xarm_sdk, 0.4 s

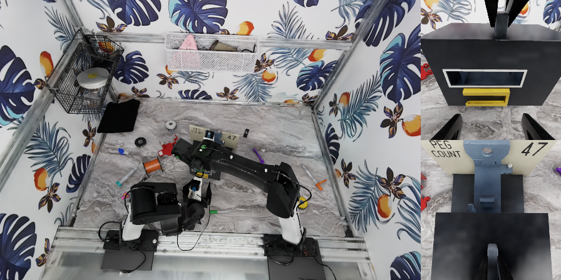R 284 30 160, 52 -10 -85, -20 -98 -1, 10. L 225 49 66, 96 -22 -17, -21 -98 4, 65. Camera -144 17 936, 56 0 -83, 3 -100 2
right.set_servo_cartesian([283.6, 29.9, 159.7, -179.2, -32.2, -12.2])
right.set_gripper_position(90)
left.set_servo_cartesian([224.7, 49.3, 66.3, 168.3, -79.7, -0.9])
left.set_gripper_position(598)

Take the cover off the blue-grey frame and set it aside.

right.set_servo_cartesian([280.7, 30.0, 157.8, -179.5, -31.0, -11.6])
right.set_gripper_position(0)
left.set_servo_cartesian([225.8, 54.3, 59.4, 176.4, -79.1, -8.8])
left.set_gripper_position(605)
